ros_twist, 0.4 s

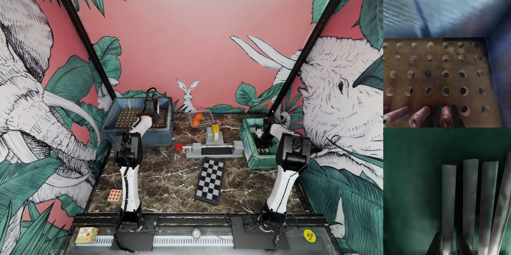R 425 -394 18, 12 -1 -99, 0 -100 1, 18. L 603 269 114, 70 1 -72, 1 -100 0, 13. Camera -120 43 879, 64 0 -77, 0 -100 0

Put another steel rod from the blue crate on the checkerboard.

right_twist: {linear: {x: -0.002, y: 0.002, z: 0.142}, angular: {x: 0.00, y: 0.01, z: 0.00}}
right_gripper: {position: 0.017}
left_twist: {linear: {x: 0.000, y: 0.000, z: 0.000}, angular: {x: 0.00, y: 0.00, z: 0.00}}
left_gripper: {position: 0.002}
